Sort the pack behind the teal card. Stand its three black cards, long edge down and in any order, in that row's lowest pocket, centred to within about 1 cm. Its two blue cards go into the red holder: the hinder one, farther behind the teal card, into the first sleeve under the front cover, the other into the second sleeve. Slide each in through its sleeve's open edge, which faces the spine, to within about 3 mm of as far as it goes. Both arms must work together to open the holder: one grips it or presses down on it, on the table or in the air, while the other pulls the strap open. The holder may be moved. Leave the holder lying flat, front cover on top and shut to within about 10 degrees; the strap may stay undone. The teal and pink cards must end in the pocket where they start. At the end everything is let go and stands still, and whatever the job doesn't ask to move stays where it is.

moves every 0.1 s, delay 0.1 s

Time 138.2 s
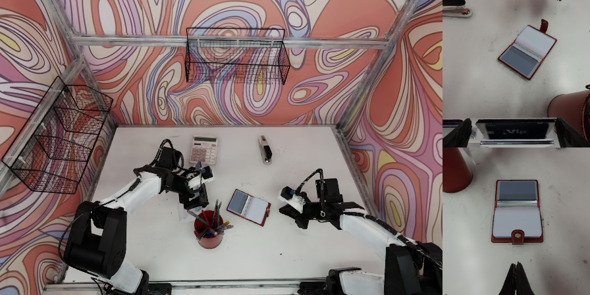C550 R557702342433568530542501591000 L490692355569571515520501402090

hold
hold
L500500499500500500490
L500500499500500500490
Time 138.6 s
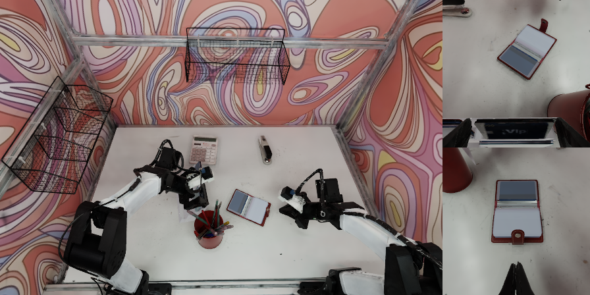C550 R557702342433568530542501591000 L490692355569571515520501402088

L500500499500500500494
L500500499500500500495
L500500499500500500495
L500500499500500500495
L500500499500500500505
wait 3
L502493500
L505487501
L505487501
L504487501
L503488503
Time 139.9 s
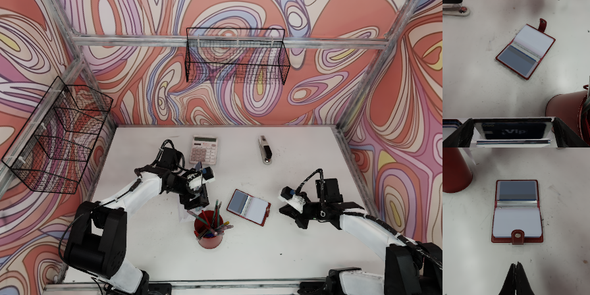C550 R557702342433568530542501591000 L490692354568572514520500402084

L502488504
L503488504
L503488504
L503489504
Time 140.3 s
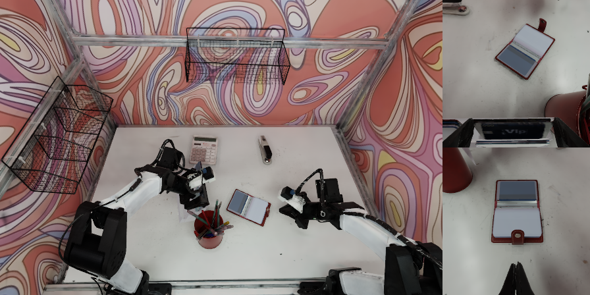C550 R557702342433568530542501591000 L490692354568572514520499402084

L502491503
L501493502
L501496501
L501497501
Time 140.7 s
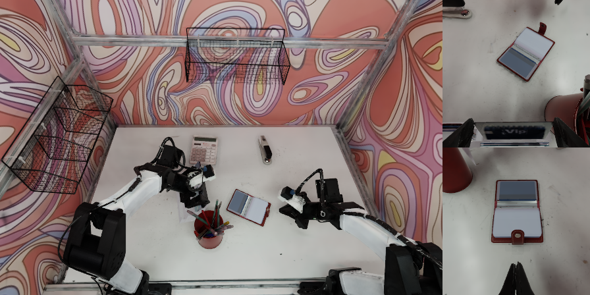C550 R557702342433568530542501591000 L491690355568572515521500402084

hold
hold
L499498500501500493500
L497498500502500487500
L496501498502501485500
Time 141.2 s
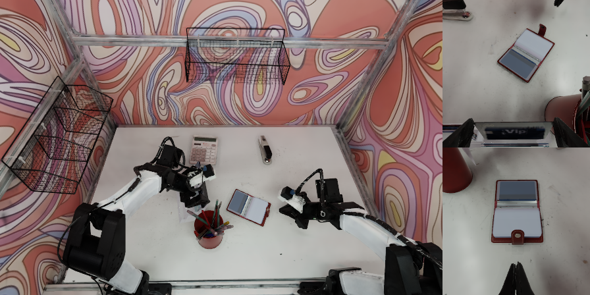C550 R557702342433568530542501591000 L491689355570570515520501402084

L494505497501501486500
L497504498501501490500
L498505498501501493500
L497508498501501495500
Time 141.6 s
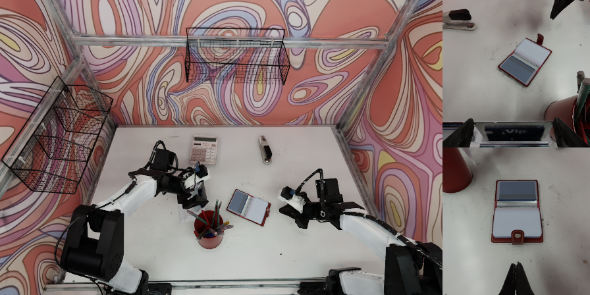C550 R557702342433568530542501591000 L490689354577562516521499402084

L496510497500501497500
L495510497
L496508498
L497509497
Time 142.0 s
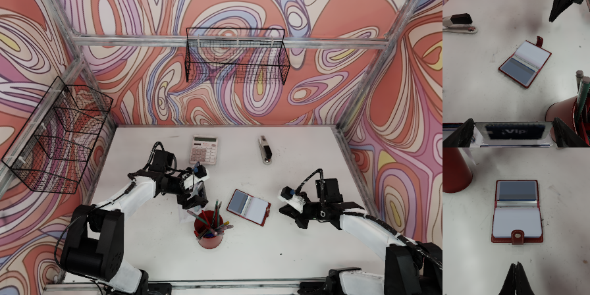C550 R557702342433568530542501591000 L490689355579560516520500402084

L497509497
L497509497
L497508498
L498506499
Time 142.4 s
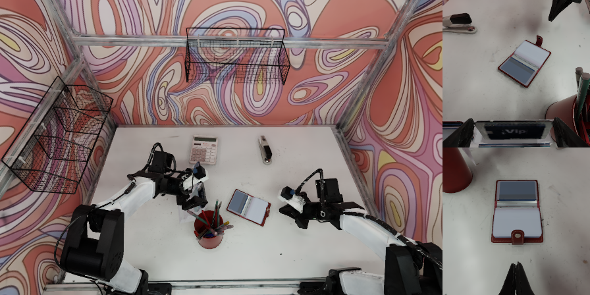C550 R557702342433568530542501591000 L489690354579559516520500402084

L499504499
L500504499
L500502499
hold
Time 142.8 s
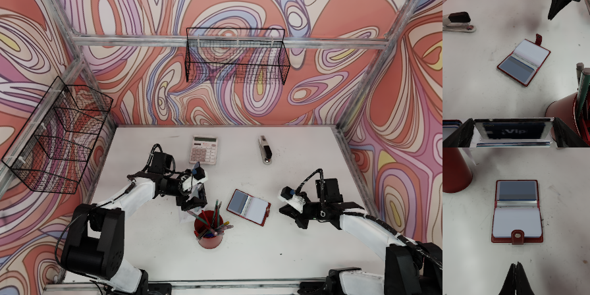C550 R557702342433568530542501591000 L489691354579559516520499402084

hold
hold
L500501500500500500514
L500501500500500500507
hold
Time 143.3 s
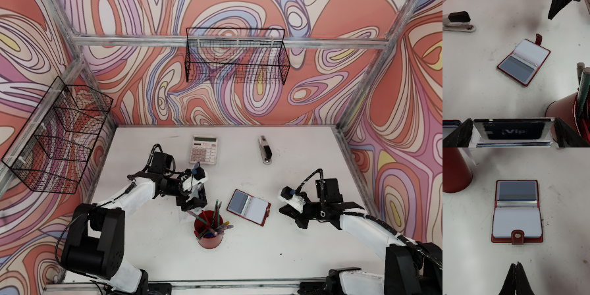C550 R557702342433568530542501591000 L489691354579559516520499402087

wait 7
L500500500499500504500
L500500501498500509500
L500500501497500513500
L500499503497500515500
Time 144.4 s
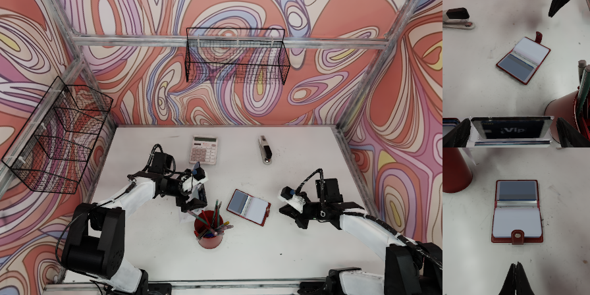C550 R557702342433568530542501591000 L488692354578561515520498402092

L501500502498500512500
L500503500498499509500
L499504500498499507500
L500502501499499505500
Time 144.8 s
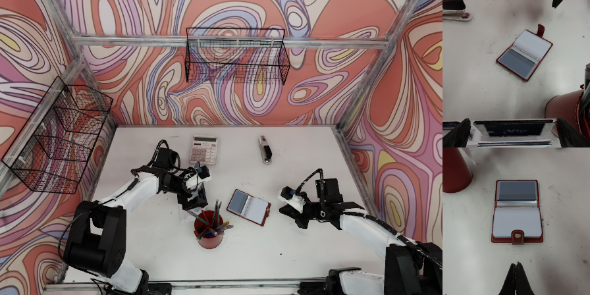C550 R557702342433568530542501591000 L489692354572568513520498402092

L501500501500499504500
L501499502500500503500
L501499502500500503500
L501499502500500503500
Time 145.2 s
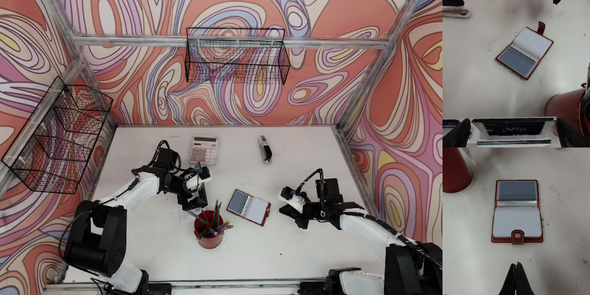C550 R557702342433568530542501591000 L489692354571569513520498402092

hold
hold
hold
hold
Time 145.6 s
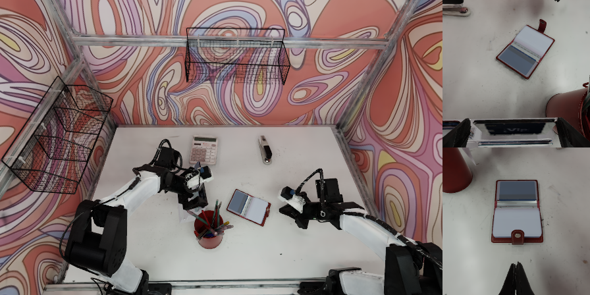C550 R557702342433568530542501591000 L489692355570570513520499402092

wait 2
L501498499
L501497498
L501498498
L501498498
L502498498
L502499498
L502499499
L501500499
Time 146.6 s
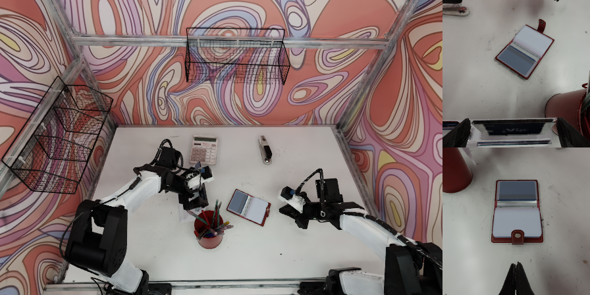C550 R557702342433568530542501591000 L490692354569571513519499402092

hold
L501500500
hold
hold
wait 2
